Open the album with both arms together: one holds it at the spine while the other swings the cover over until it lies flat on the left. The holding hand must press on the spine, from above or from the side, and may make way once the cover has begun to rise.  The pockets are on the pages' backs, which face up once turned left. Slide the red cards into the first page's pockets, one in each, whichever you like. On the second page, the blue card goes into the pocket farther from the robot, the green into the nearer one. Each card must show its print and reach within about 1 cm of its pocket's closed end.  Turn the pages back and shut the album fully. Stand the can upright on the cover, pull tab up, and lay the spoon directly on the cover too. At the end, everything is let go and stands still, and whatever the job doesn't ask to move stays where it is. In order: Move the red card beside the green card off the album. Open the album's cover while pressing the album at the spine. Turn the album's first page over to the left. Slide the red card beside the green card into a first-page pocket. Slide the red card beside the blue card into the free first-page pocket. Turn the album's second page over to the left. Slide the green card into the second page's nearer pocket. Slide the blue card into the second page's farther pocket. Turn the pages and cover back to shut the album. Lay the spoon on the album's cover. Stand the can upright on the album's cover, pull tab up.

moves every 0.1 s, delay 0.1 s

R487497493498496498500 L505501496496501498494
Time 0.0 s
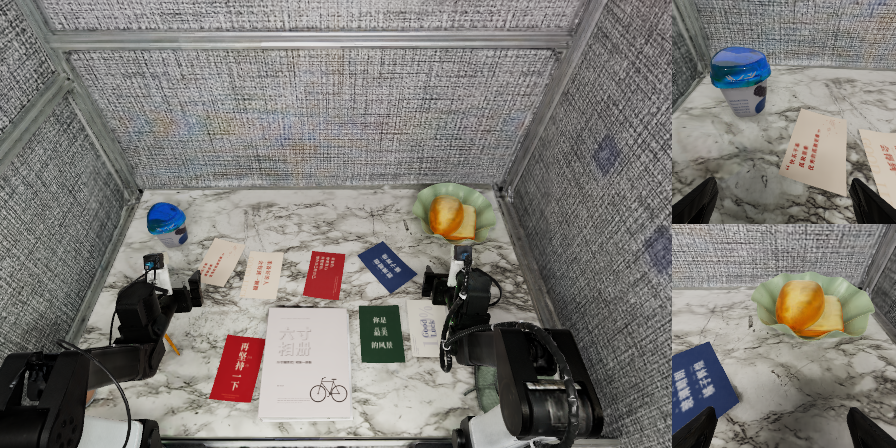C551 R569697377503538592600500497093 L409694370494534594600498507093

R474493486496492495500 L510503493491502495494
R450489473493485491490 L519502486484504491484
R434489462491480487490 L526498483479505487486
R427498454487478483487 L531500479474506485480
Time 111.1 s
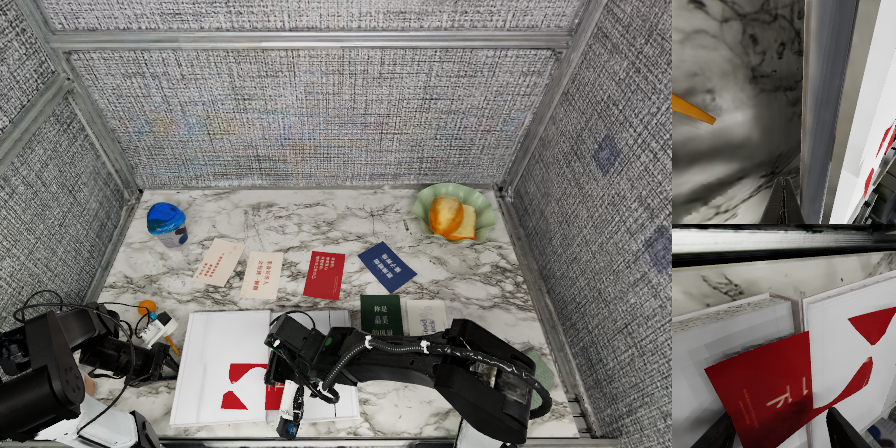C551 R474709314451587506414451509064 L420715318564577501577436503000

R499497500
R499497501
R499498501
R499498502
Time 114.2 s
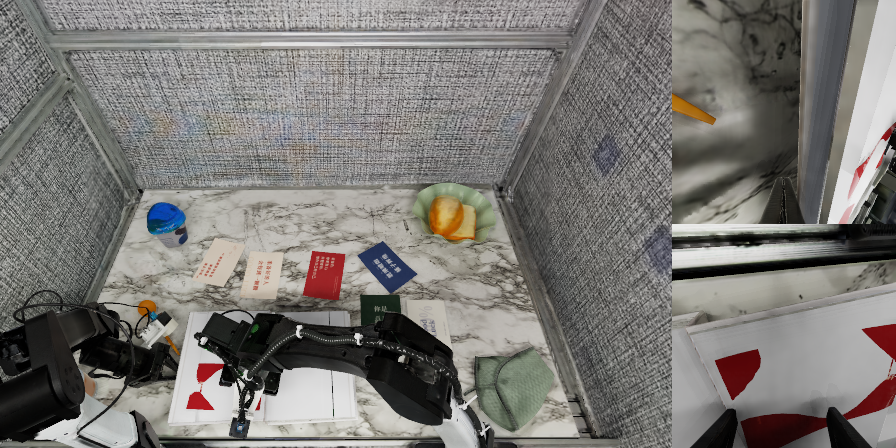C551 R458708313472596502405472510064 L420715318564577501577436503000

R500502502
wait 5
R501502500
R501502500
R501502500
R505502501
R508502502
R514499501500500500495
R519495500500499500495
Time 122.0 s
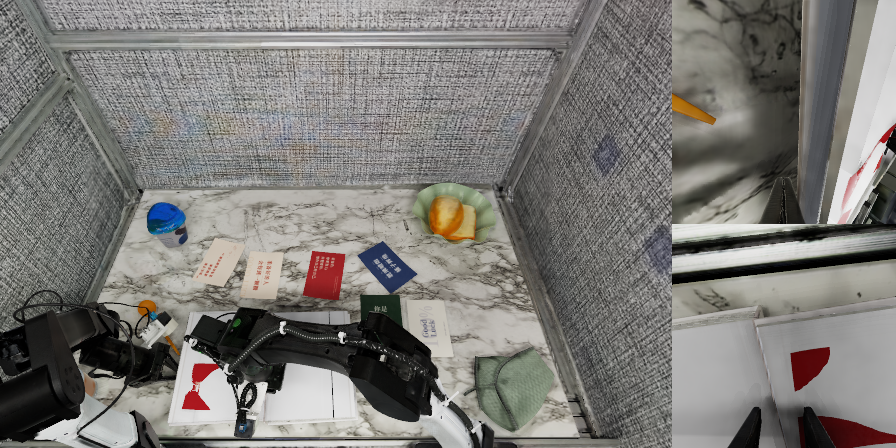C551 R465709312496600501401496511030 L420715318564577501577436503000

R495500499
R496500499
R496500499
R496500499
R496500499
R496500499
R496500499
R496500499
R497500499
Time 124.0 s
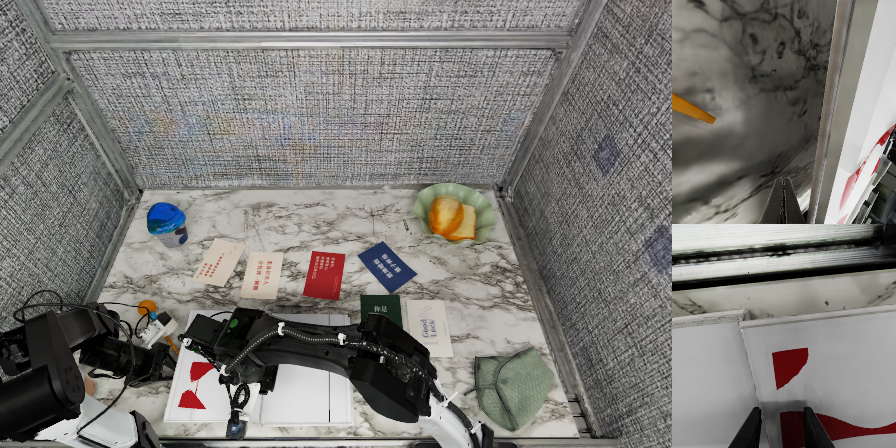C551 R460707311490599499401490510030 L420715318564577501577436503000

R517491505502501494500
R517491505502501494500
R518491505502501494500
R518492505502501494500
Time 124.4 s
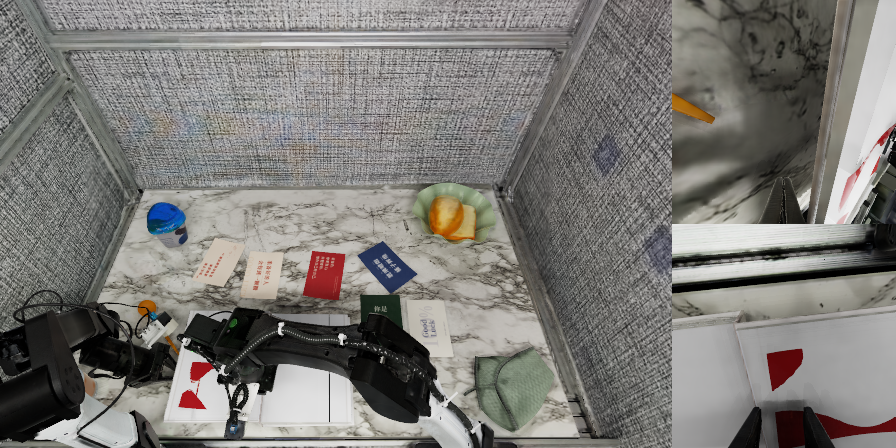C551 R460707311489599499401489509030 L420715318564577501577436503000

R517492504502501494500
R513492503502501496500
R508492502
R504492501
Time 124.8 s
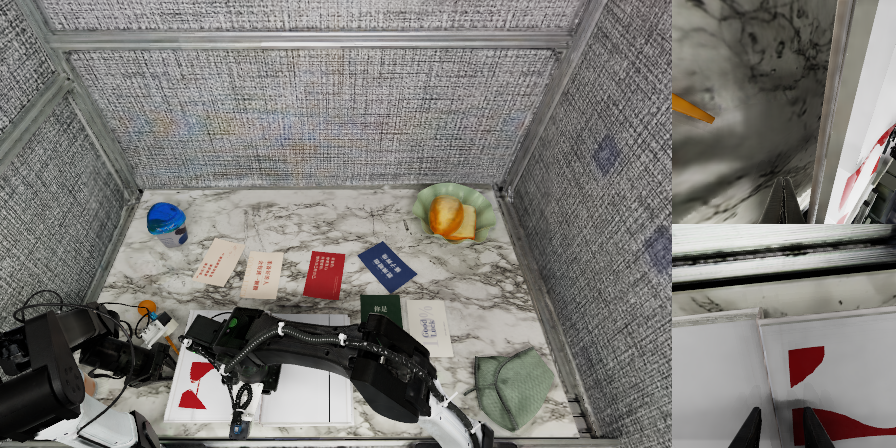C551 R463707311495600500401495510030 L420715318564577501577436503000

R501493501
R500496501
hold
hold
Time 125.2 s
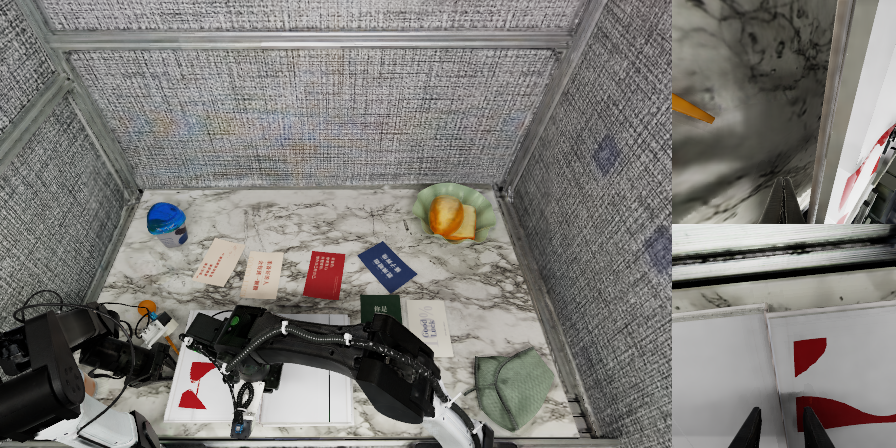C551 R464704311494600501401494510030 L420715318564577501577436503000

R499502500
R499502500
R499502500
R499502500
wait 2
R499502500
hold
R505486500 L492499500
R510470500 L484499499
R516468513499510502500 L478492498
R519470526499520505500 L476486497
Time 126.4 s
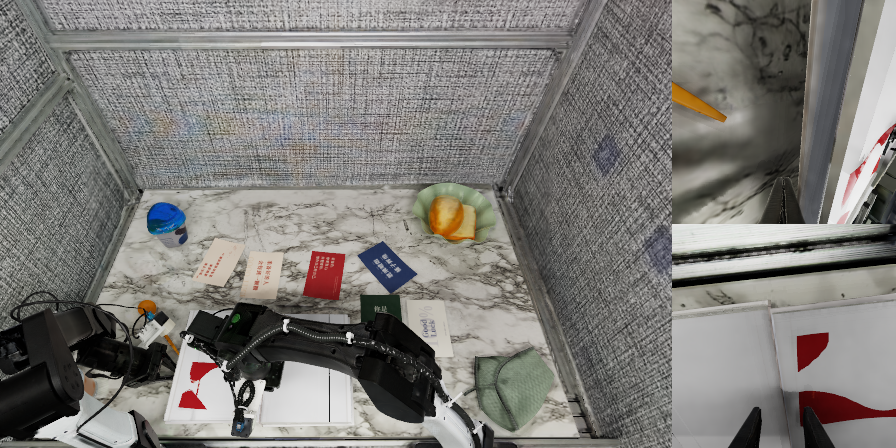C551 R465702312494600501401494511030 L418715318565576503576435503000

R524480539498532507500 L481469495499503502500
R528491544496539507500 L488457492497503501500
R525499545496542508500 L510456506497503500500
R521499546496543510500 L530460519496502499500
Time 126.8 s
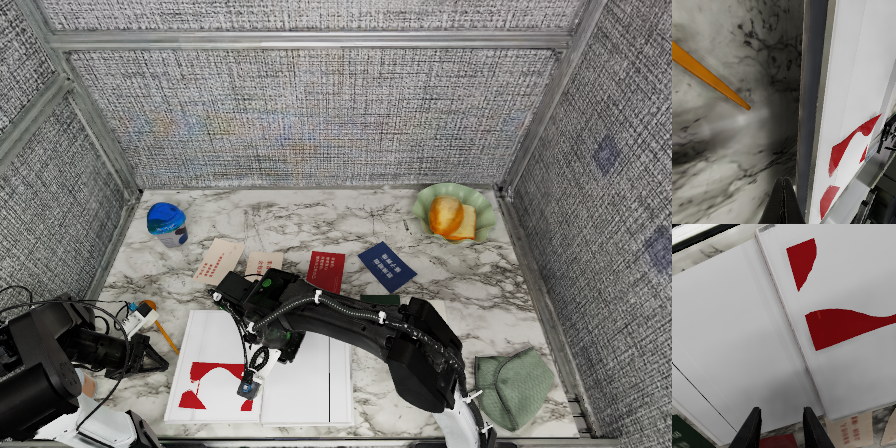C551 R474696326489599503409489540030 L412706321564576505576436502000

R517497546497543512500 L551471537495501496500
R516496547498544513500 L560478550495496494500
R516497548499544513500 L560486562497492494500
R516499548499544513500 L560492570498490494500
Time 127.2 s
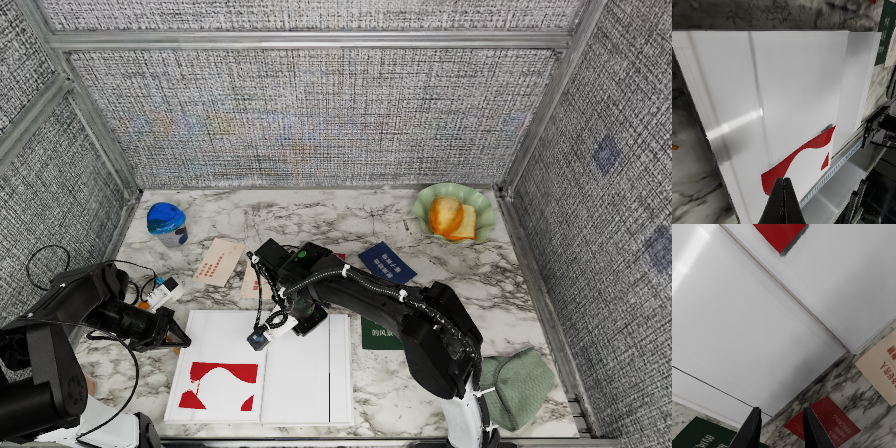C551 R483696342484598507437484576030 L427698331566575498575434497000

R516504550499544513500 L559498575499489494500
R516508551499545513500 L560500578500489495500
R512513546499540512500 L560501580501489495500
R509519540499536511500 L561502580502490494500
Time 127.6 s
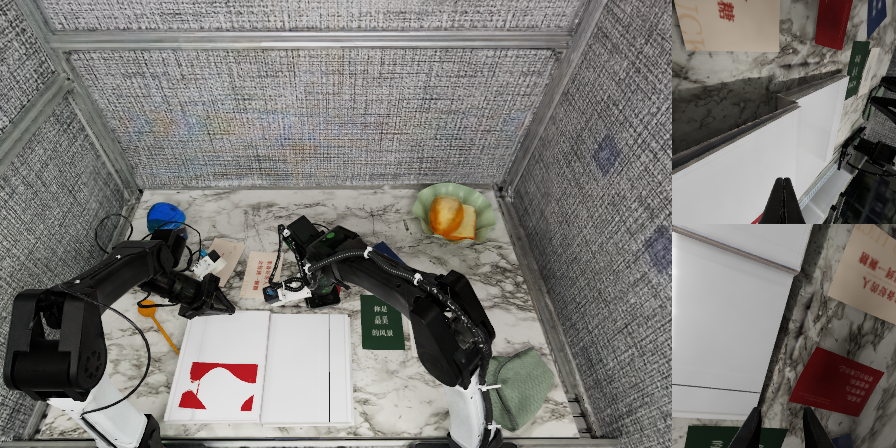C551 R491697358479597516478480595030 L447698350570571498571430502000

R504525529498527509500 L562503580503491494500
R502529522498521506500 L562504579503492494500
R498524514498513504500 L562507578503493494500
R496517508499508503500 L562509577504493494500
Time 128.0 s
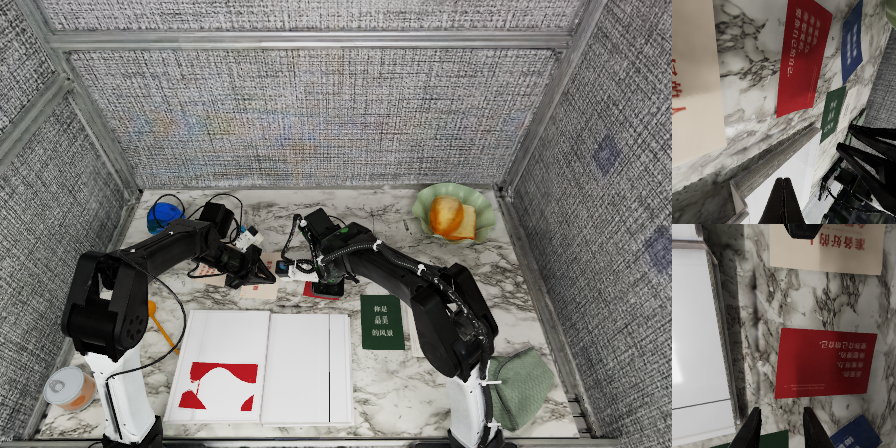C551 R494701366477595521506480598030 L468701372574568500568427506000

R495512505499504502500 L555511568503493495500
R496511503499502501500 L548512558503494496500
R496511502 L534510544503495497500
R496511502 L525509535503496497500
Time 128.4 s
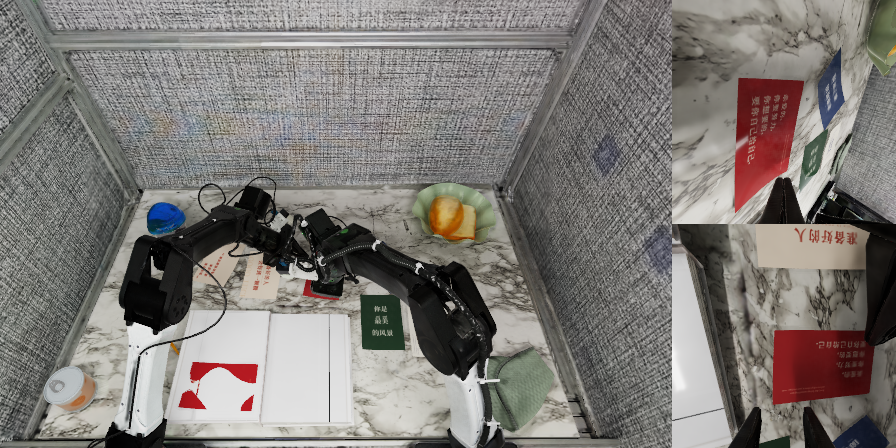C551 R494703368477595522510480597030 L485707391577564503564423508000

R497510501 L513505524503496499500
R498506500 L508502517503497499500
R498502499 L505499512504498499500
L504498511504498500500
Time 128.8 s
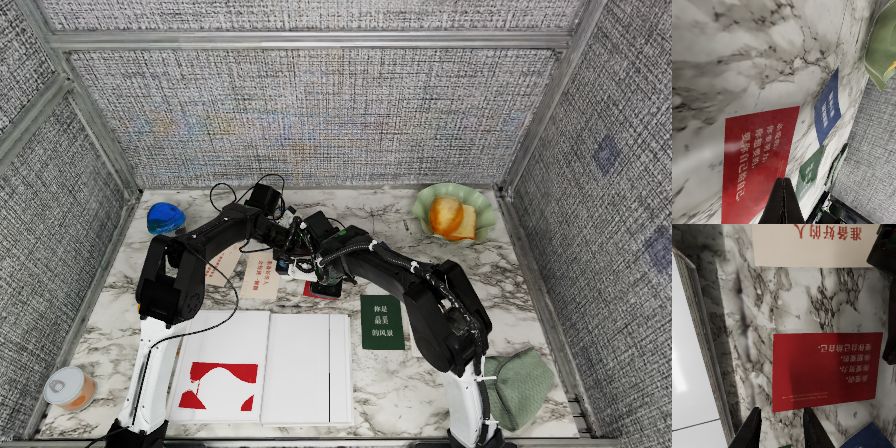C551 R493705368477595522511480597030 L488709396577563504563423511000

L505498511505499500500
L504498511505499500500
L503499510505499500500
L501501507503499500500
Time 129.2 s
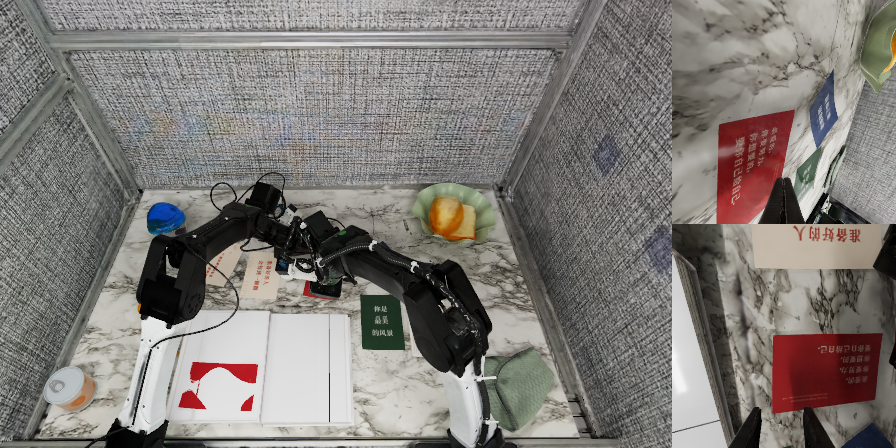C551 R493705368477595522512480597030 L489708397578562505562422509000

L500503504
L499503502
L499502501
hold
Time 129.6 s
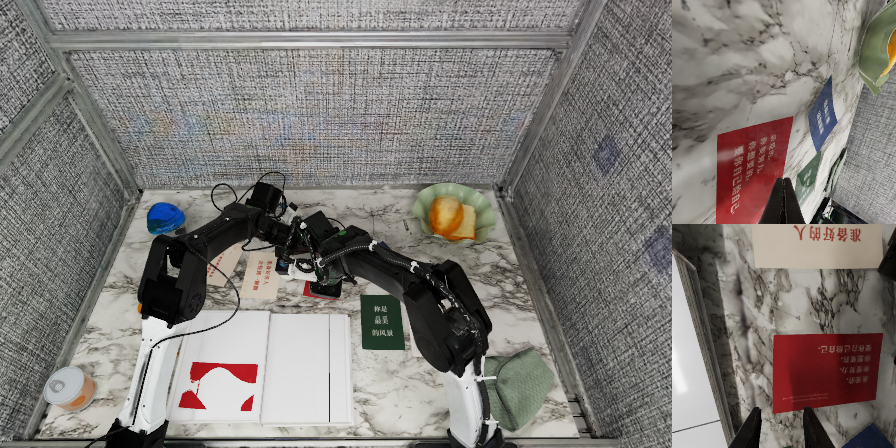C551 R493705368477595522512480597030 L490709399578562507562422508000

hold
hold
R501511502 L508509503
R500520503 L515516506
R499526504 L519521507
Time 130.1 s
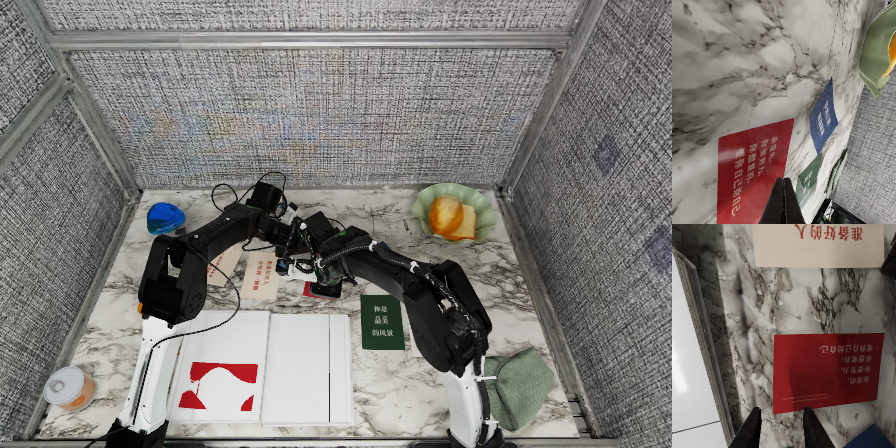C551 R493706368477595521511481597030 L490710399578562508562422508000

R498522505 L516518505
R497516506 L510513505
R497511506503500502500 L506508508
R497510506503500502500 L504506509
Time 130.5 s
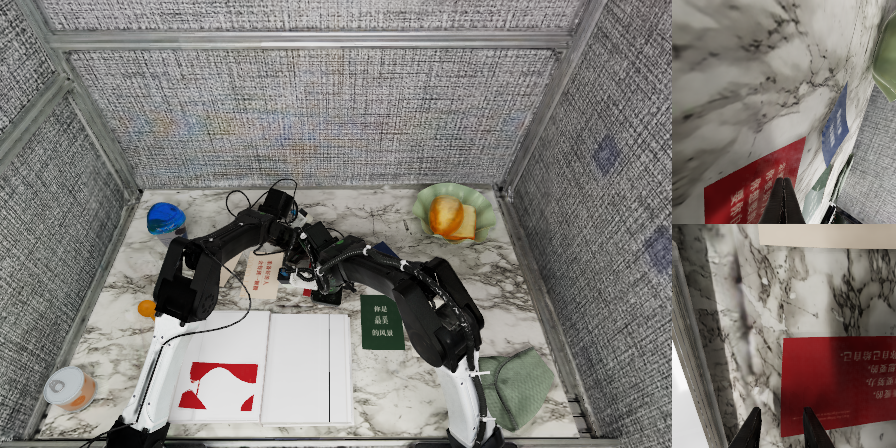C551 R493714368478596520511482598030 L495717400577563506563422508000

R498509505 L502506507
R498508505 L501507504
R498507505 L500507502
R498507504 L500506502
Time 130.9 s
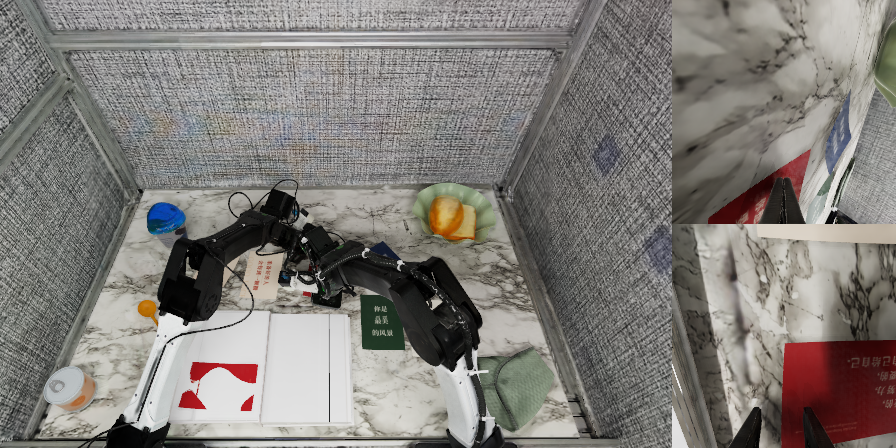C551 R493717368477595521511481598030 L496719402578563507562422508000

R498507504 L500506501
R499507503 L500508501
R499504503 L499508500
R499503503 L499508499
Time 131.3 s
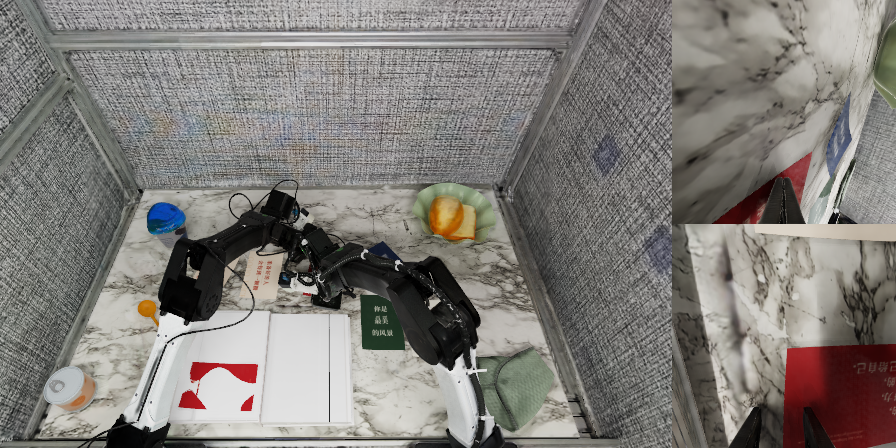C551 R493719368477595521511481597030 L496719403578562508562422507000

R500503502 L499508498
R501504501 L499508497
R501504501 L498508497
R501504500 L499508497
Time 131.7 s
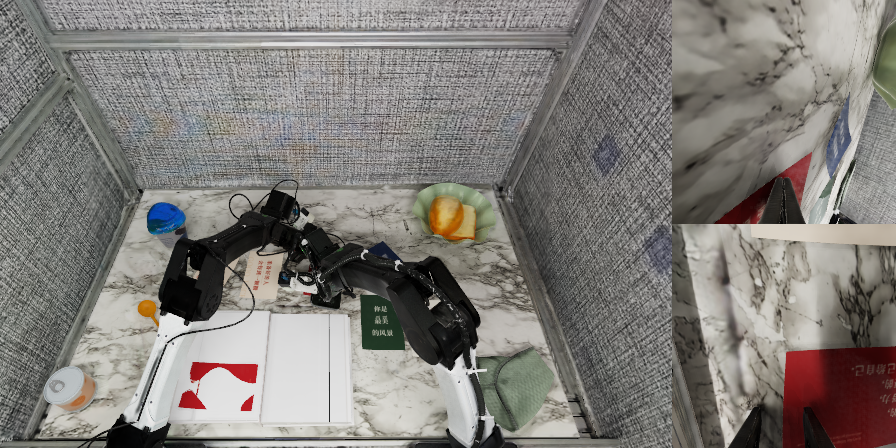C551 R492719369476595522511480597030 L497719403578562508562421507000

R502504500 L498508497
R502504500 L498507497
R502504499 L498507497
R502503499 L498507497
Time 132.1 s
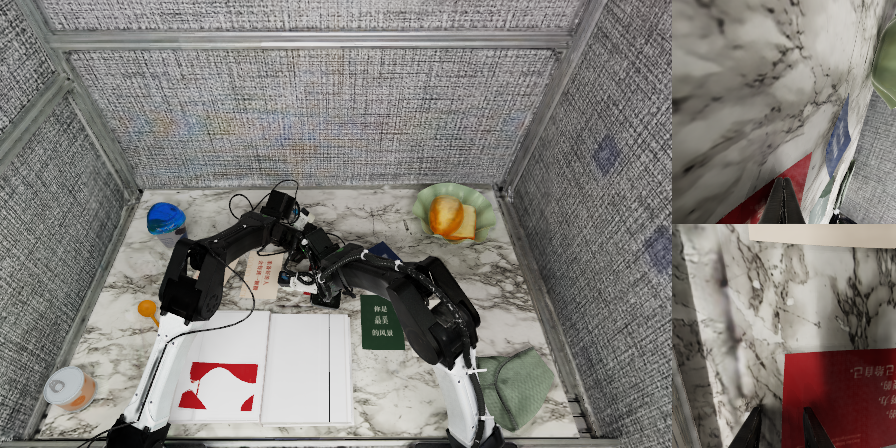C551 R492719369476594522511480597030 L497719403579561508561421506000

R502503499 L498507497
R502503499 L498507497
R502503499 L498507497
R502503503 L498506497
R503503507 L498506497
R503503509 L498506497
R503503509 L498506497
R500500500500500500500 L500500500500500500500
hold
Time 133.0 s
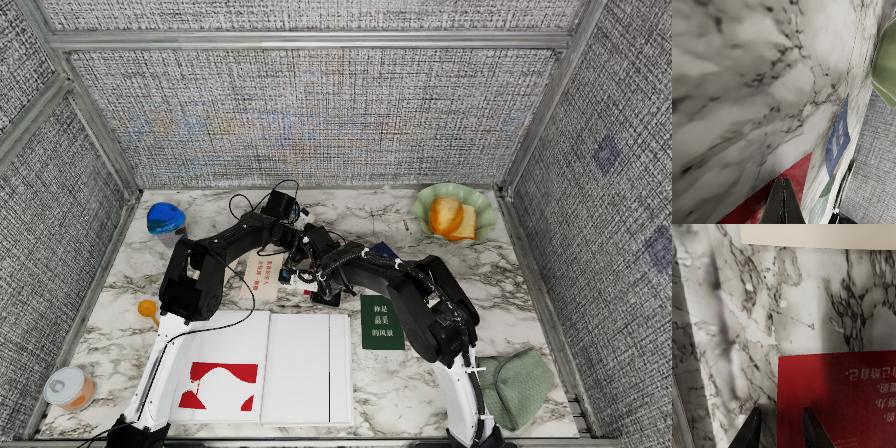C551 R492719370474594522512481597030 L497719403579561508561421506000

R500500493
R500500493
R503501494500500498500 L499502498499500501500
R506502496499500496500 L498504497498500501500
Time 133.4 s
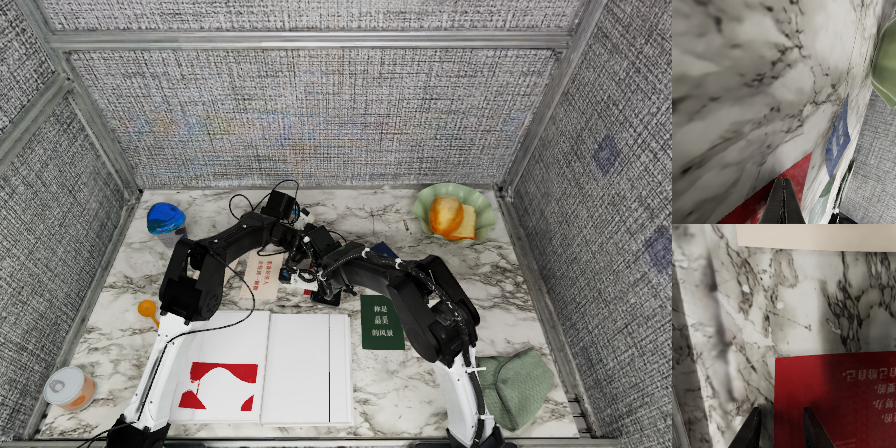C551 R492719371473594522513480597030 L497719403579561508561421506000

R507502497499500496500 L498504497
R506502497499500496500 L498504497
R505502498499499496500 L498504497
R505502499499499496500 L498504497
R505502500499499496500 L498504497
R505502501499500496500 L498504497
R505502502499500497500 L499504497
R505502504499500497500 L499503498
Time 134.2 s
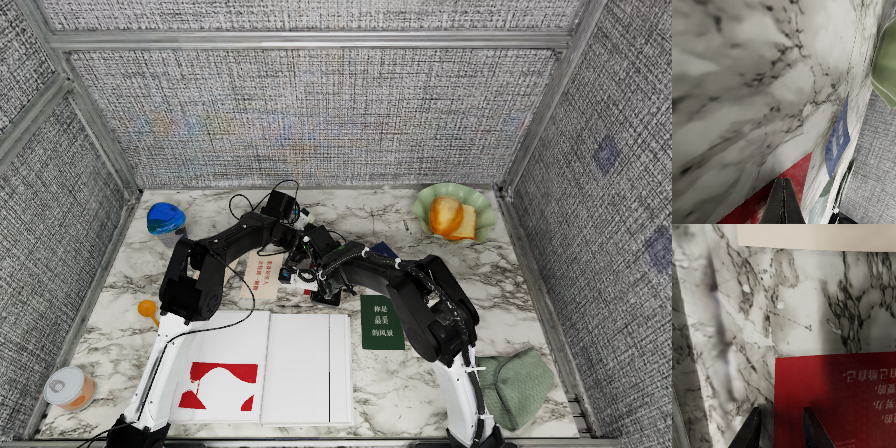C551 R492719371474594522512481597030 L497719403579561508561421506000

R505502505500500497500 L499504498
R505502505500500497500 L499504498
R506501504500500497500 L499503498
R506501505500500497500 L499503498
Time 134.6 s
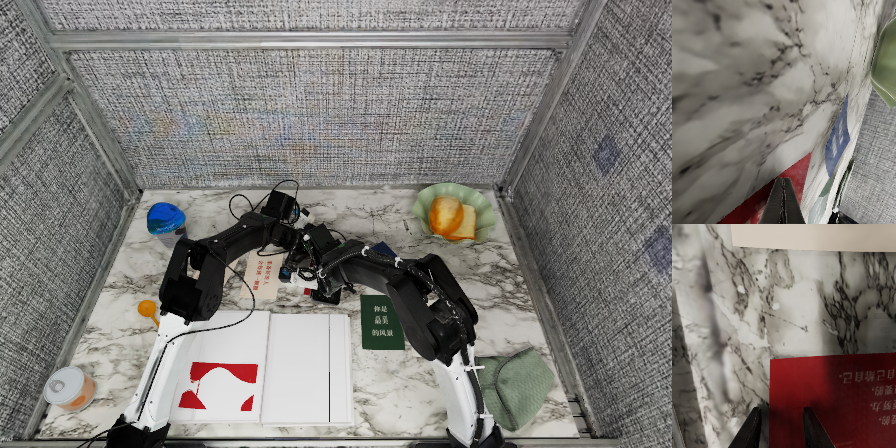C551 R492719372474594522512481597030 L497719403579561508561421506000

R506501505500500497500 L498503499
R506501505500500496500 L499503498
R506501505500500496500 L499503498
R506500505500500496500 L499503498
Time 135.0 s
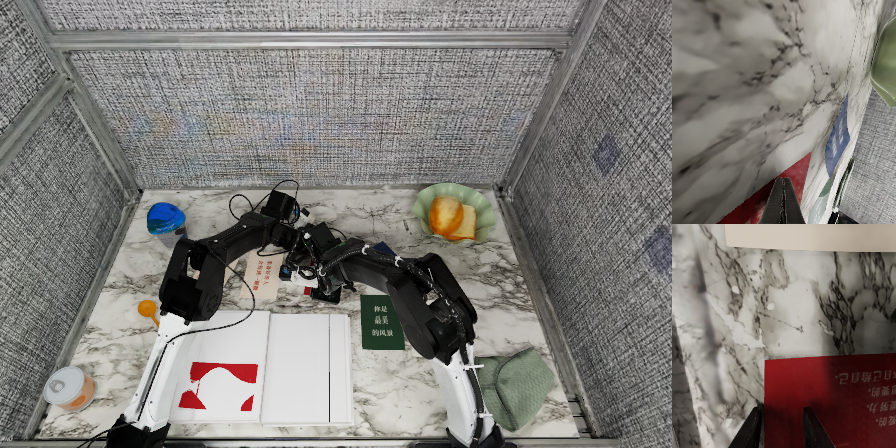C551 R492719372473594521512481597030 L497719403579561508560421506000

R506500505500500497500 L498503499
R507499505500500497500 L498503499
R506499505501500497500 L499503499
R507499506501500497500 L499503498
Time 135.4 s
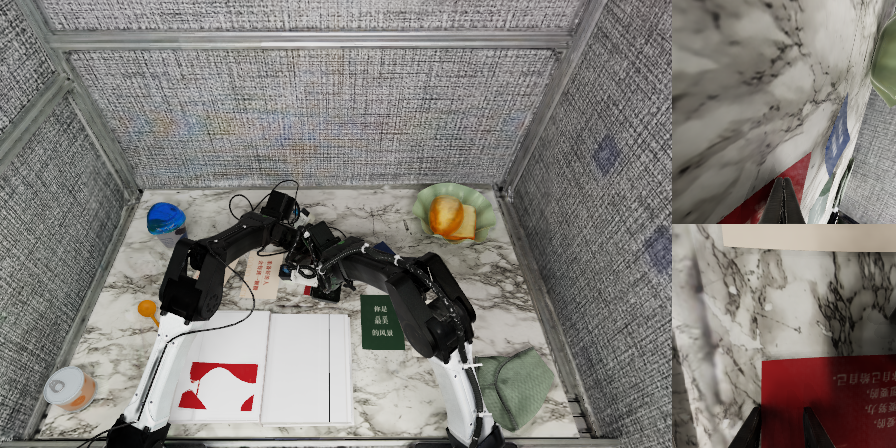C551 R492719373473594521512482598030 L497719403579561508560421506000

R507498506501500497500 L499503499
R507498507501500497500 L499503499
R507497507501501496500 L498503499
R507496508502501496500 L498503499
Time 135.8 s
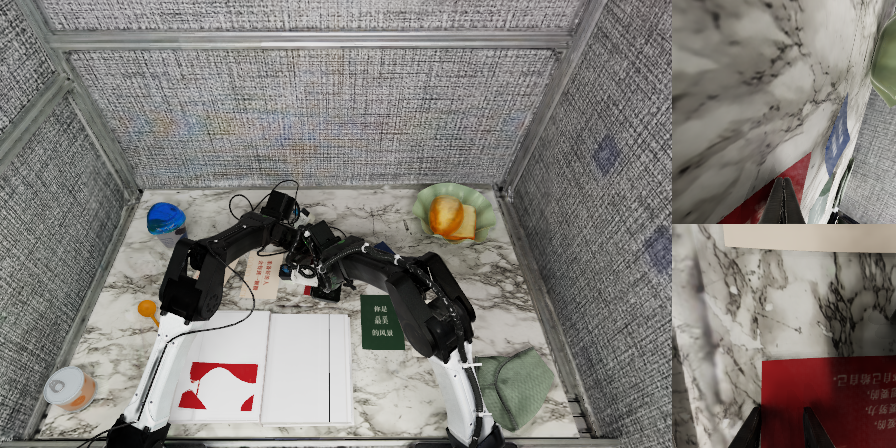C551 R492719373473594520511483598030 L497719403579561508560421506000

R507495508502501497500 L499503499
R507494508502501497500 L499503498
R507491509505501496500 L499503499
R507489510508501496500 L498502499
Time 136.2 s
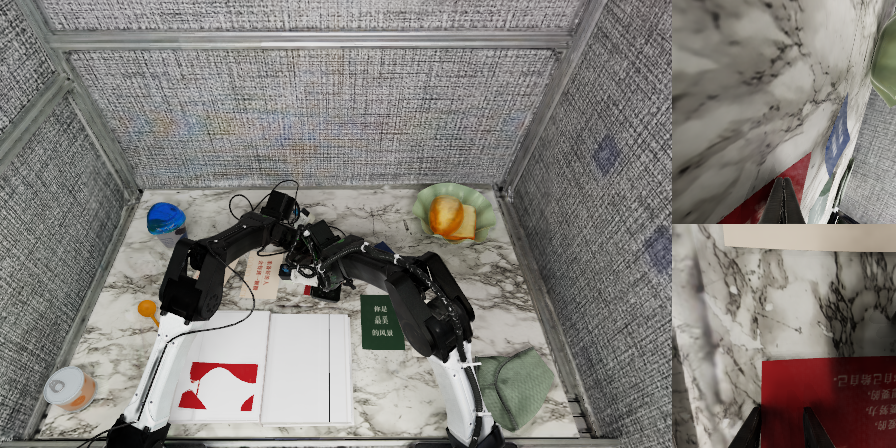C551 R492719373474595519511483598030 L497719403579561508560421506000

R507486511512501496500 L499502499
R508484512516501495500 L499502499
R508480514520501494500 L499502499
R508477515522501494500 L498501499
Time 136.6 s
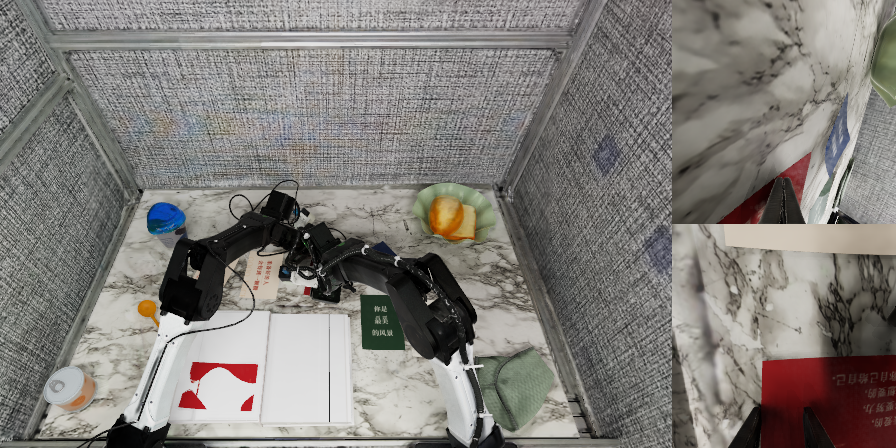C551 R492719373474594524511478597030 L497719403579561508560421506000

R508475516523502493500 L498501499
R508472518522504492500 L499501499
R509472518520504493500
R509470520520505492500
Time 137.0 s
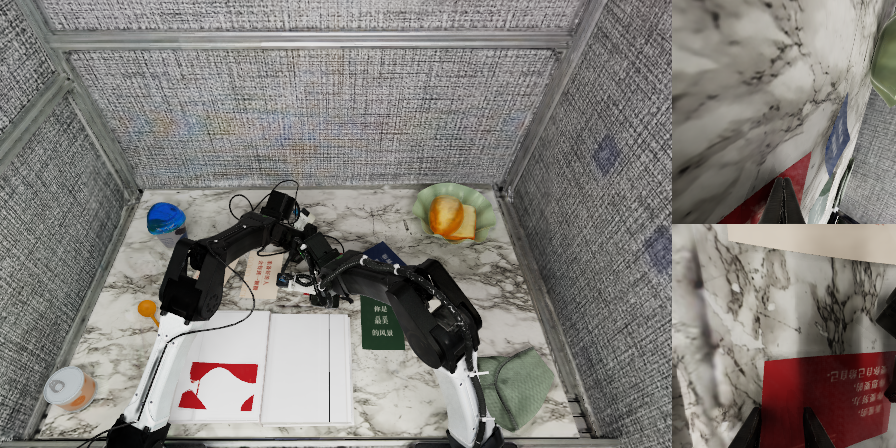C551 R492718373478591535508465593030 L497719403579561508560421506000

R509467521522506492500 L499500499
R509465522523507491500
R509465522520507494500
R509466522517506496500
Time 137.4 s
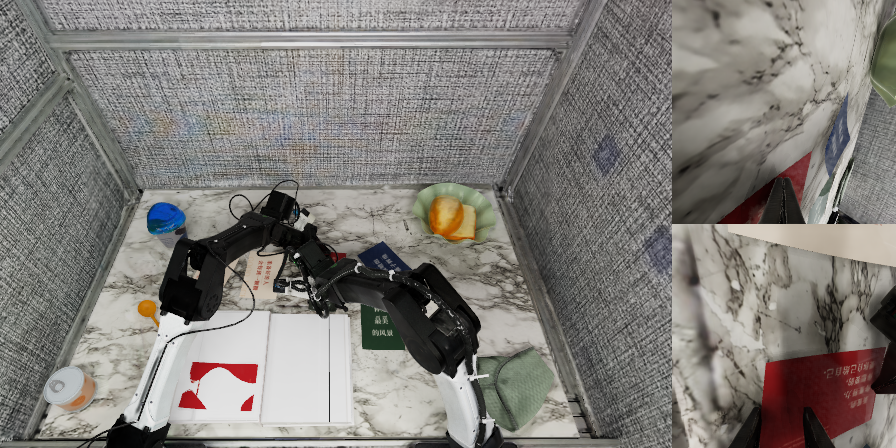C551 R492718372484588544505456590030 L497719403579561508560421506000

R509466522514506499500
R509466522513506499500
R508466522513506500500
R508466522513505500500
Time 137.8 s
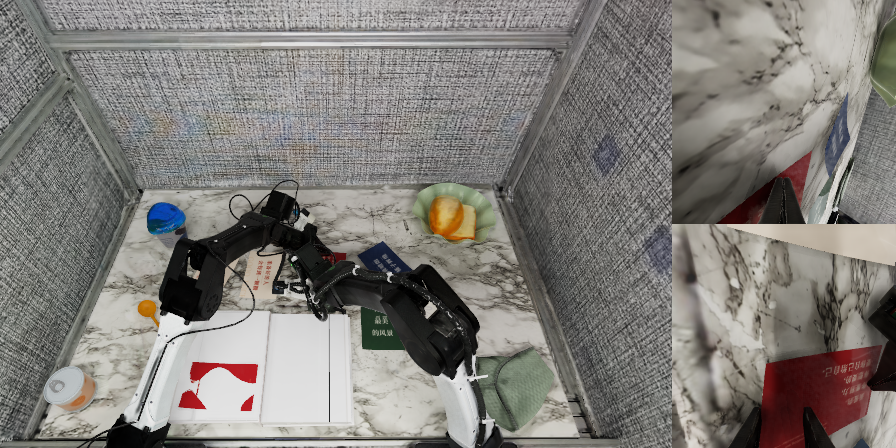C551 R492718373487588546505454589030 L497719403579561508560421506000

R506467521513505500500
R504468520512504502500 L498500499
R500472518510503503500 L498501499
R497479515508502503500 L498501498
